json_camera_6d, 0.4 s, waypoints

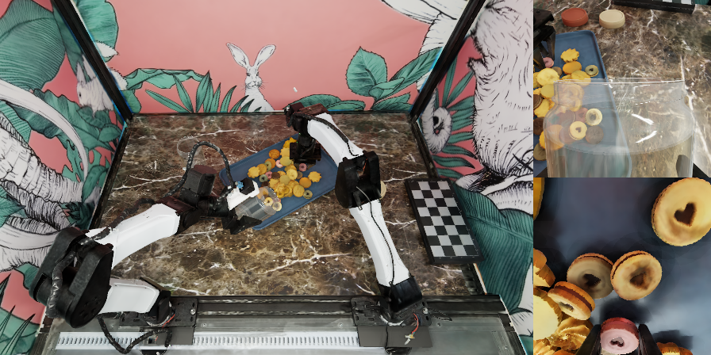R 127 -40 1043, 1 56 83, 100 4 -4, 28. L -38 88 833, 83 11 55, 26 79 -55, 82. Camera 871, -2 -55 -83
{"right": {"position": [0.127, -0.040, 1.043], "rotation": [0.058, -0.831, 0.554, 0.998, 0.042, -0.040], "gripper": 0.028}, "left": {"position": [-0.038, 0.088, 0.833], "rotation": [0.498, -0.598, -0.627, 0.257, 0.793, -0.552], "gripper": 0.082}}

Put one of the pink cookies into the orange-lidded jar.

{"right": {"position": [0.097, -0.039, 0.911], "rotation": [-0.003, -0.794, 0.607, 0.974, 0.134, 0.180], "gripper": 0.023}, "left": {"position": [-0.038, 0.089, 0.833], "rotation": [0.498, -0.598, -0.628, 0.257, 0.793, -0.552], "gripper": 0.041}}
